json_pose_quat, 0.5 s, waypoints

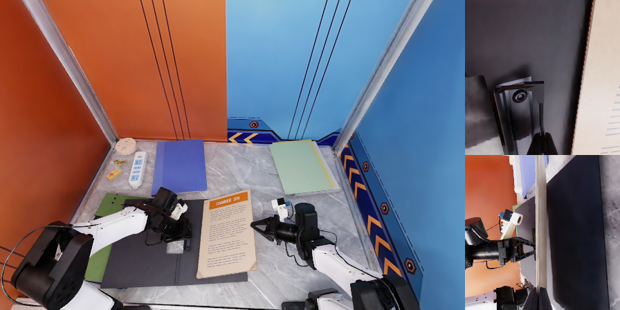R 249 -132 106, 36 86 -36, -5 -36 -93, 2. L 246 105 29, 1 -52 -85, 2 -85 52, 4. Camera -56 -40 835, 65 -2 -76, -2 -100 1
{"right": {"position": [0.249, -0.132, 0.106], "rotation": [0.549, -0.814, 0.126, -0.137], "gripper": 0.002}, "left": {"position": [0.246, 0.105, 0.029], "rotation": [0.272, 0.962, 0.010, 0.000], "gripper": 0.004}}

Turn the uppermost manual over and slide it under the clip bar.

{"right": {"position": [0.250, -0.152, 0.060], "rotation": [0.535, -0.825, 0.098, -0.154], "gripper": 0.000}, "left": {"rotation": [0.274, 0.962, 0.008, 0.001], "gripper": 0.000}}
